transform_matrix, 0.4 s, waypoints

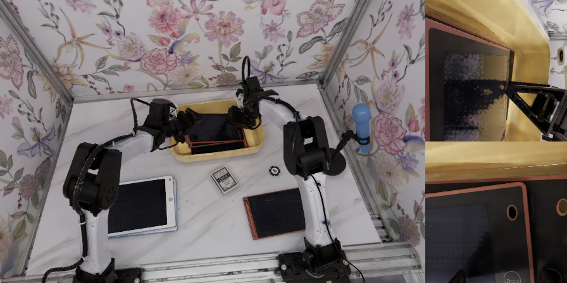R 523 -125 40, 29 43 -86, 3 -90 -44, 50. L 493 12 93, 47 -72 -52, 15 -51 85, 77. Camera -84 -14 847, 55 -3 -84, -8 -100 -2
right matrix: 0.958 0.029 0.287 0.523 -0.102 -0.896 0.432 -0.125 0.270 -0.443 -0.855 0.040; gripper: 0.050
left matrix: 0.873 0.148 0.466 0.493 0.471 -0.511 -0.719 0.012 0.131 0.847 -0.515 0.093; gripper: 0.077

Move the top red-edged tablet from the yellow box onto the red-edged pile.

right matrix: 0.958 0.029 0.287 0.523 -0.109 -0.884 0.455 -0.126 0.267 -0.467 -0.843 0.041
left matrix: 0.859 0.056 0.509 0.499 0.476 -0.452 -0.754 0.011 0.188 0.890 -0.415 0.137
